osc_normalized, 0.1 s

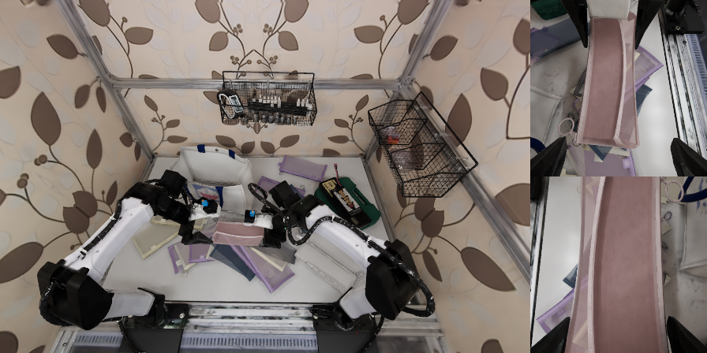R 228 -39 163, 5 57 -82, 100 -3 3, 83. L 219 124 219, -3 -68 -73, -100 2 3, 93. Camera -122 -57 896, 63 1 -78, 1 -100 -1

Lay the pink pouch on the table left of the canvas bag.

[0.003, -0.001, 0.002, 0.003, 0.002, 0.002, -0.28, -0.002, 0.001, -0.001, 0.000, 0.000, 0.000, -1.00]
